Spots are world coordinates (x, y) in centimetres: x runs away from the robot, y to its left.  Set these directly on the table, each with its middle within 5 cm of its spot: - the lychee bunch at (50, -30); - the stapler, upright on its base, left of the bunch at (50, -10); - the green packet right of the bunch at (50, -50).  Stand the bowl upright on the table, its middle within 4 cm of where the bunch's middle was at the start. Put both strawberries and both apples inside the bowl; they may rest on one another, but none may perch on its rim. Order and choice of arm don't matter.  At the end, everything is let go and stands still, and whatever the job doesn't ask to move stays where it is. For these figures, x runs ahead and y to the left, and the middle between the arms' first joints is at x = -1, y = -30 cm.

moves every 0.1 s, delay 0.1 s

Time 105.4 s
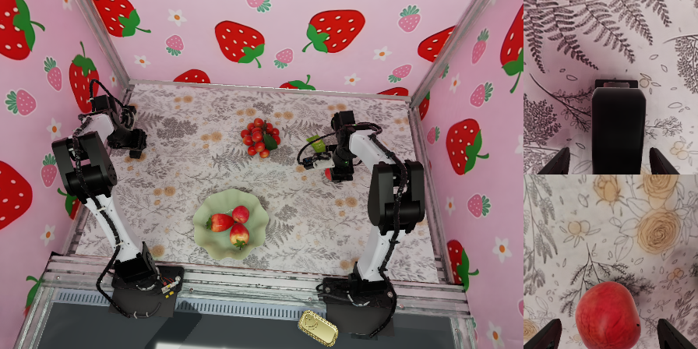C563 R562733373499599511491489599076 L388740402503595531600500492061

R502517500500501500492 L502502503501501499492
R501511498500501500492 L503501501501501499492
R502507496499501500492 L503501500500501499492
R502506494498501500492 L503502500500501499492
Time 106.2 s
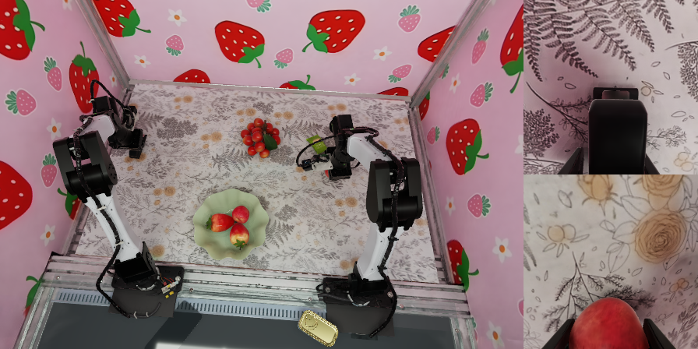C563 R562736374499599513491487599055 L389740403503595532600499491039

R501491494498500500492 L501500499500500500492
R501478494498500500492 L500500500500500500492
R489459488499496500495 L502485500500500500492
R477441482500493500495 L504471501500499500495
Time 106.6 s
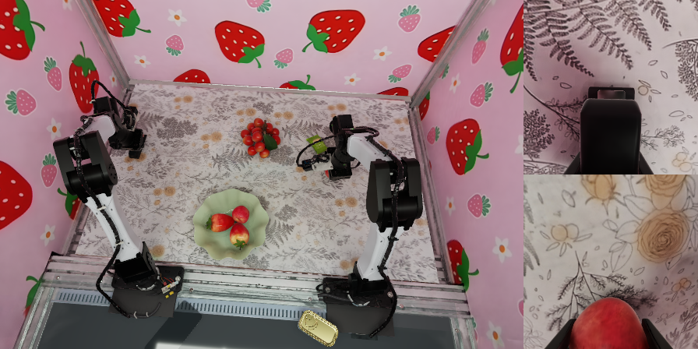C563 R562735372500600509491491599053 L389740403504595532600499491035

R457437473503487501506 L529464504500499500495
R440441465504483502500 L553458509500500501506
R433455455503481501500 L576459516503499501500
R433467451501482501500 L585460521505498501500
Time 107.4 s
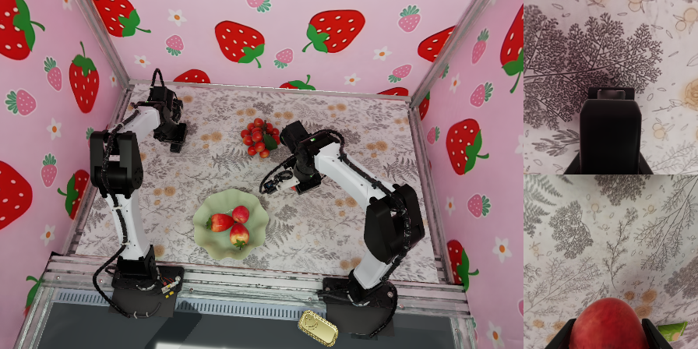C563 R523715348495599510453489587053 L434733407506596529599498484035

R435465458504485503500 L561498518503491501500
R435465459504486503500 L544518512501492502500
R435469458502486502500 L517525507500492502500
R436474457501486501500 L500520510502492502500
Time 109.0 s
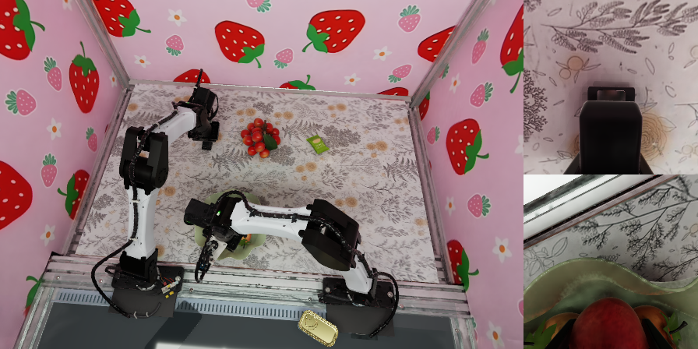C563 R472733314487599509413485546053 L453740412503595531600500490035

R490500496500498504500 L502498501
R491497496500498503500 L502498501
R492497495499498503500 L502498501
R492497495499498503500 L502498500
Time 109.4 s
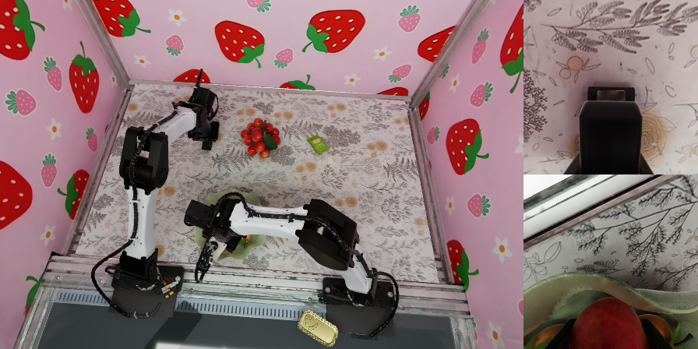C563 R472733314487599509413484546053 L453740412503595531600500491035

R493497496499498503500 L501498501
R495497497 L501498501
R496497498 L501498501
R497498499 L501498501
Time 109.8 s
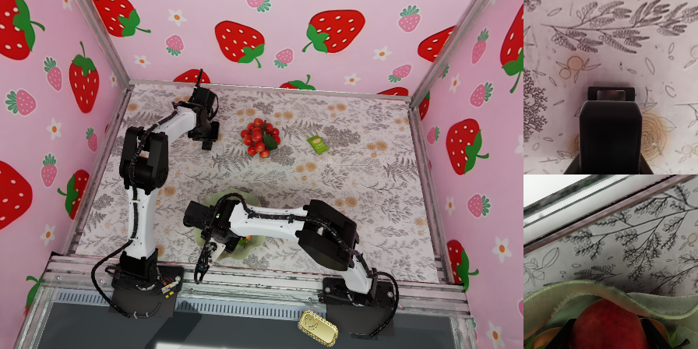C563 R471733313485598508412483545053 L453740412503595531600500491035

R498498499 L501498501
R498498499 L501498501
R499498500
R499498500
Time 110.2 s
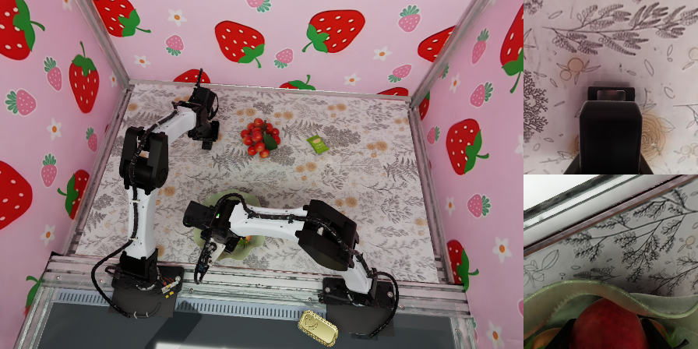C563 R470733313484598508412482545053 L453740412503595532600500491035

R499498500
R499498500
R499498500
R499498500
R499498501
R499498501
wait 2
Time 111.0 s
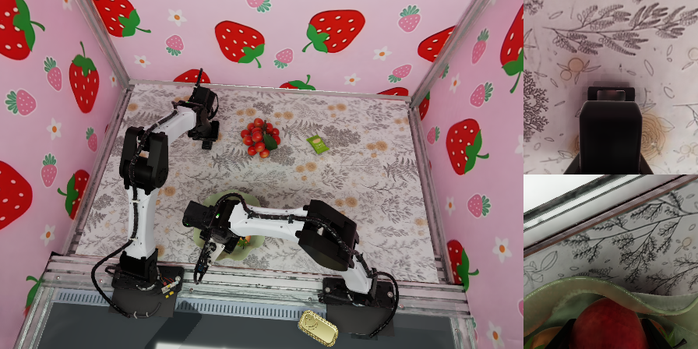C563 R470733313484598508412482545053 L453740412503595531600500491035

hold
hold
R501500500501500499514 L500500500500500500530
R501500500501500499514 L500500500500500500530
R502500500501500499509 L500501499500500500519
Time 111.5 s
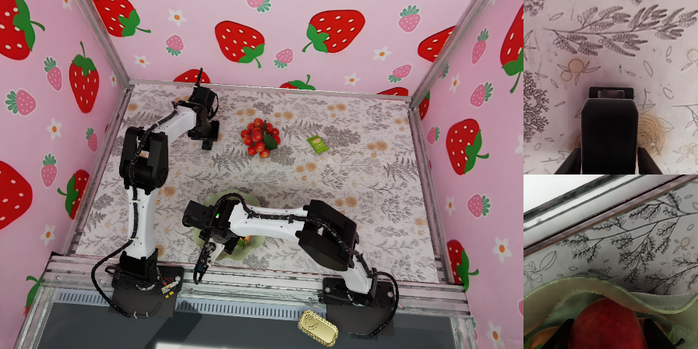C563 R469732313483598508412482544066 L453739412503595532600500491063

R502501501 L500502498
R503501501 L499502498
R503501501 L499502498
R505487500 L499490494
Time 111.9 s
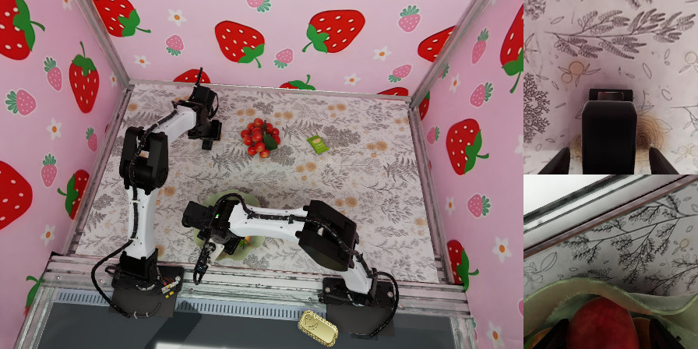C563 R469732313484598508412482544066 L453739412503595532600500491064

R507474499500501499500 L499479489
R513450499498511501500 L496455482501499500500
R519428500496521502500 L493431477
R532429504493535504500 L486415470505499500500
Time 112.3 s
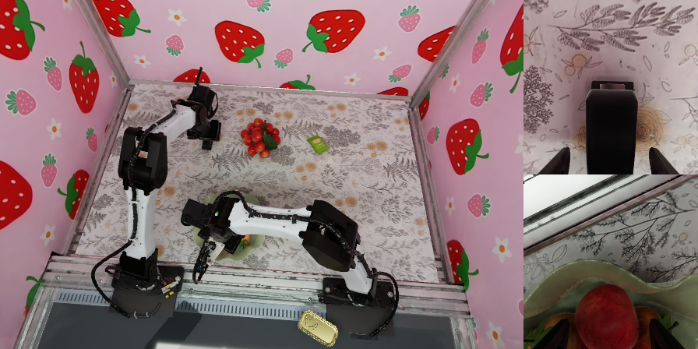C563 R471726312486599508414484548066 L452735410503595531600500491064

R544442507490545504500 L480413464507498500500
R560469511487552503500 L467438448507498500500
R567487511486554503500 L457466433505498502500
R568499510486554505500 L448493427503498502500
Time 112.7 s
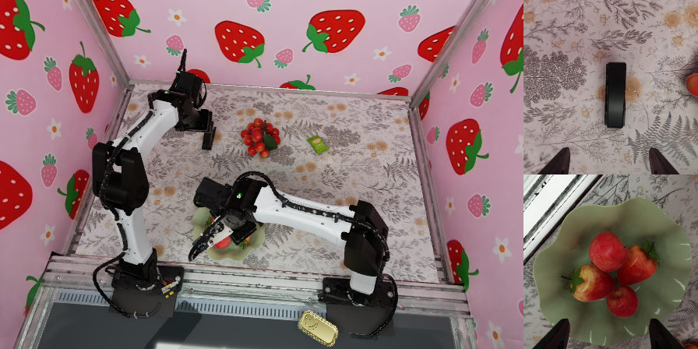C563 R483707316482598509441482579066 L448710399505592539600498491064

R564500510488554509500 L449500434506498502500
R561499513491554513500 L456501444509500501500
R558499515494554515500 L461500450510501500500
R555500517496554516500 L472498466510502500500
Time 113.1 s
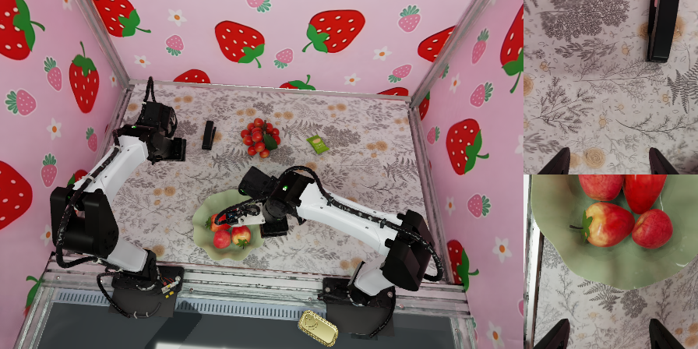C563 R510707321482598510498489599066 L429711372501591542600500496064

R554501518498554517500 L480499477508502500500
R554502519500553517500 L492499491505503500500
R554502519501552517500 L497501497503503500500
R554501520504552516500 L500501500502503500500
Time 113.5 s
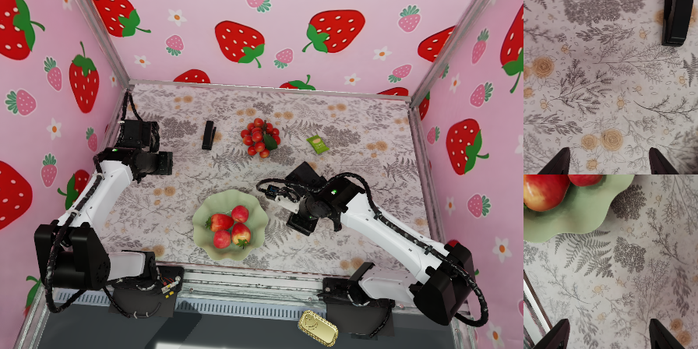C563 R528707325478596520546492588066 L424710367501589547600500496064

R555501521505551515500
R553502521507548514500 L499502499
R552502522508546512500 L499502499
R539502519508536509500
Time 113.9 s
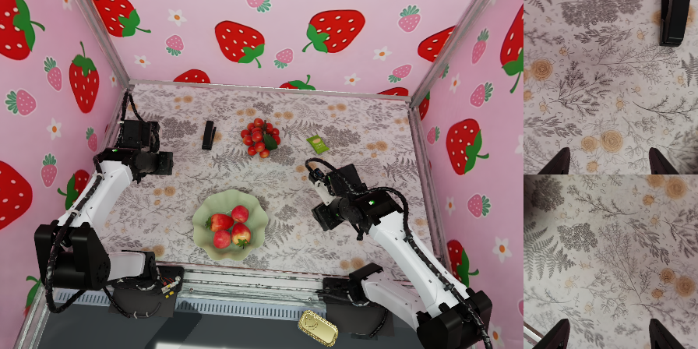C563 R548708329482592535586497552066 L424711367502588547600500494064

R528501517507527507500
R513500514506516504500
R505500511505509503500
R502500509505505502500
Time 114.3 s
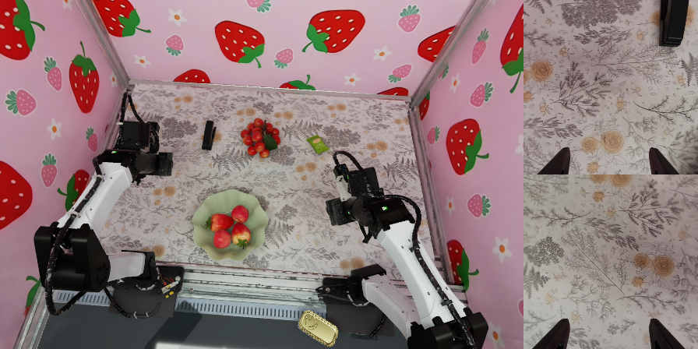C563 R557708332488590543596500527066 L424710367503588548600500494064

R501500508504503502500
R501500507504503502500
R501500507504502501500
R500500506504502501500
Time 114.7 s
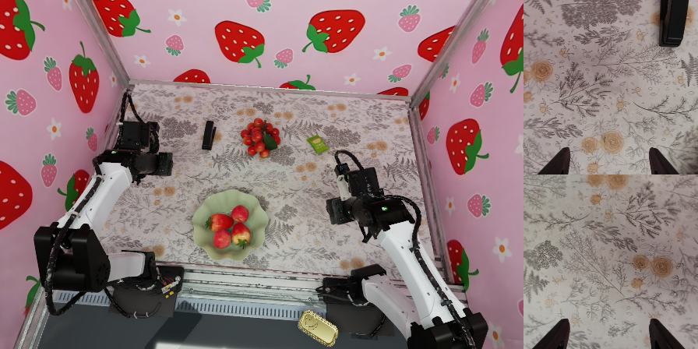C563 R557708332488589544597501525066 L424711367503588548600500494064

R500499505503501501500
R500499504
R500499502
hold
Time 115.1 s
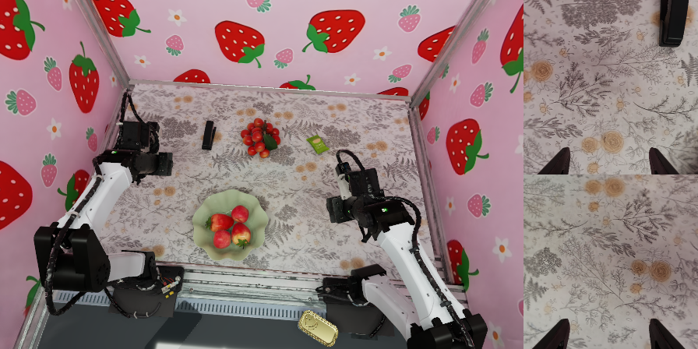C563 R557708334487587547597501524066 L424711367503588548600500494064

hold
hold
hold
hold
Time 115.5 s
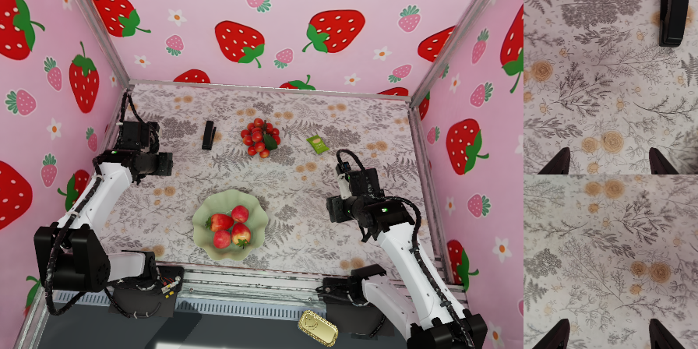C563 R557708334487587547597501524066 L424711367503588548600500494064

hold
hold
hold
hold
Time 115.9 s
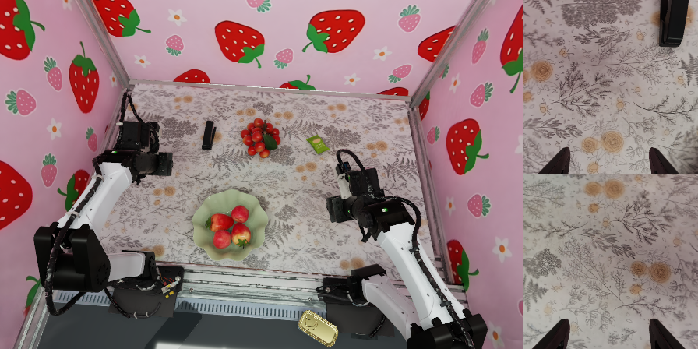C563 R557708334487587547597501524066 L424711367503588548600500494064

hold
hold
hold
hold
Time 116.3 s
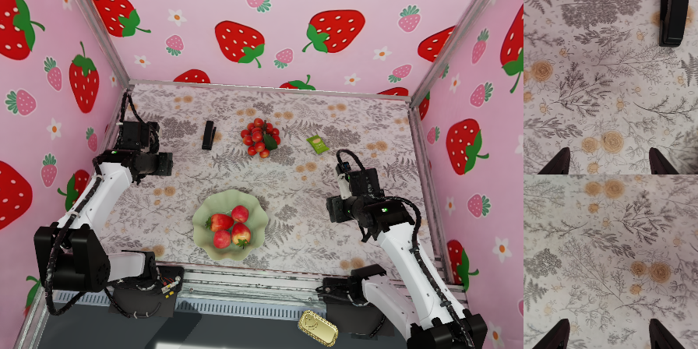C563 R557708334487587547597501524066 L424711367503588548600500494064

done
